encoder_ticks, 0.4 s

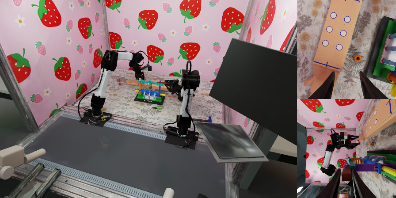R joints 11 90 21 68 -52 89, 313 -117 174, 48 88 -1, 0 0 -100, 29. L joints -17 124 105 -55 20 52, 441 111 92, 14 -41 -90, -95 -32 0, 57. Camera -871 -350 872, 78 25 -58, 30 -95 0
2169,3072,2290,2822,1460,3062,29,1855,3456,3240,1421,2279,2636,57

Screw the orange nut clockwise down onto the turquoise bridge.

2169,3072,2290,2822,1460,3062,30,1837,3376,3031,1632,2285,2544,57
